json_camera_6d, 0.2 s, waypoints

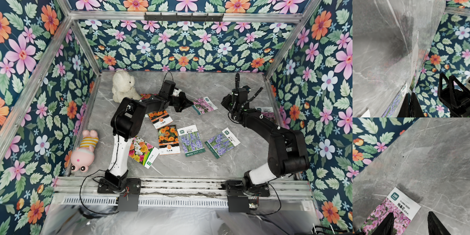R 276 -88 987, -4 -34 94, 79 57 24, 45. L 88 -77 1039, 87 8 49, 41 -68 -61, 3. Camera 948, 0 -50 -87
{"right": {"position": [0.276, -0.088, 0.987], "rotation": [0.616, -0.748, -0.247, 0.786, 0.569, 0.240], "gripper": 0.045}, "left": {"position": [0.088, -0.077, 1.039], "rotation": [-0.286, -0.728, 0.623, 0.411, -0.680, -0.607], "gripper": 0.003}}

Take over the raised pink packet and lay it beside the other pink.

{"right": {"position": [0.253, -0.070, 0.939], "rotation": [0.807, -0.551, -0.210, 0.570, 0.639, 0.517], "gripper": 0.063}, "left": {"position": [0.085, -0.109, 0.983], "rotation": [-0.517, -0.720, 0.463, 0.211, -0.631, -0.746], "gripper": 0.000}}
